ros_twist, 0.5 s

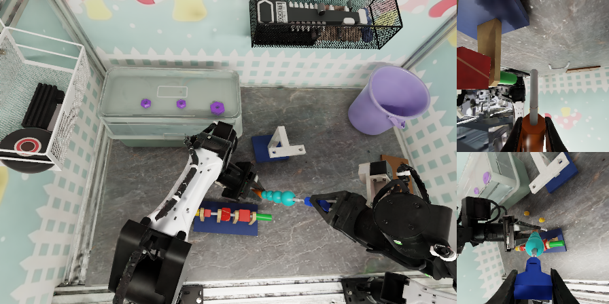R 204 -43 304, 51 39 -76, -31 -74 -59, 33. L 265 51 146, -31 -75 -58, 90 -43 8, 18. Camera 127 179 750, 40 -8 -91, -4 -100 7

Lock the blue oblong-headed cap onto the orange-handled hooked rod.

right_twist: {linear: {x: 0.006, y: 0.010, z: -0.015}, angular: {x: 0.00, y: 0.00, z: 0.00}}
right_gripper: {position: 0.000}
left_twist: {linear: {x: 0.000, y: 0.000, z: 0.000}, angular: {x: 0.00, y: 0.00, z: 0.00}}
left_gripper: {position: 0.000}
